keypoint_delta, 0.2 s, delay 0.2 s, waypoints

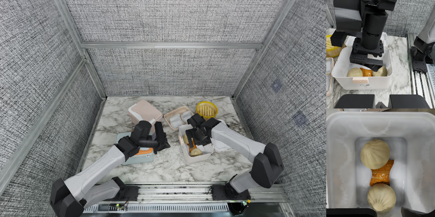R 207 787 350, -5 97 24, 97 -1 22, 74. L 27 682 302, 89 43 16, 18 -2 -98, 0. Camera 900, 0 77 63, 100 0 0

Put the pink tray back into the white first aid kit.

R495424523495499499503500502 L500501500500499500500499500
